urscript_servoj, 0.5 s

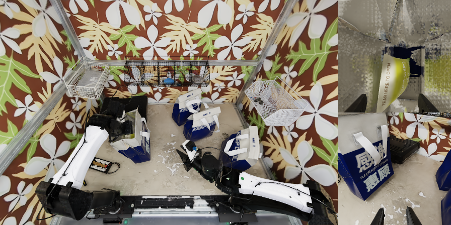R joints 64 53 28 12 23 4, 199 -29 228, 72 65 -23, 67 -74 1, 27. L joints -11 77 79 -65 -4 -18, 312 263 232, 45 0 -89, 13 -99 7, 61. Camera -97 26 839, 66 0 -75, -1 -100 -1
servoj([1.1113, 0.9292, 0.4880, 0.2031, 0.4010, 0.0650]) # right
rq_move(181) # right
servoj([-0.1867, 1.3444, 1.3807, -1.1367, -0.0736, -0.3152]) # left
rq_move(89) # left

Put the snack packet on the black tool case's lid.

servoj([-0.3099, 1.3978, 1.2872, -1.1115, -0.2606, -0.3224]) # left
rq_move(151) # left
